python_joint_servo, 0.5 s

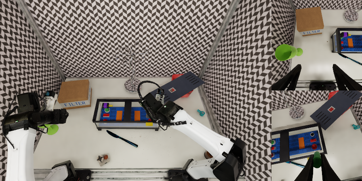R joints 45 78 73 -60 30 50, 279 -145 227, 61 -9 -79, -19 -98 -3, 19. L joints 17 57 70 -69 10 14, 236 348 266, 58 0 -82, 0 -100 0, 77. Camera -119 -37 889, 63 0 -78, 0 -100 -1
right.servo_j([0.793, 1.361, 1.282, -1.044, 0.528, 0.871])
right.gripper.move(0.019)
left.servo_j([0.302, 0.992, 1.227, -1.201, 0.174, 0.253])
left.gripper.move(0.077)

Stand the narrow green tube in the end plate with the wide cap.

right.servo_j([0.649, 1.714, 1.390, -0.760, 0.494, 0.789])
right.gripper.move(0.013)
left.gripper.move(0.076)
